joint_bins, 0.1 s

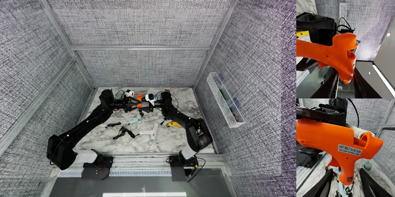R joints 24 93 57 37 -67 -7, 306 1 291, -1 100 -1, 99 1 15, 58. L joints -27 78 62 15 63 -91, 255 3 363, 0 -100 -1, 3 -1 100, 32. Camera -125 -48 887, 63 -1 -78, -1 -100 0

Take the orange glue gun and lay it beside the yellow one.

128 128 128 128 128 128 167 128 128 128 128 128 128 0
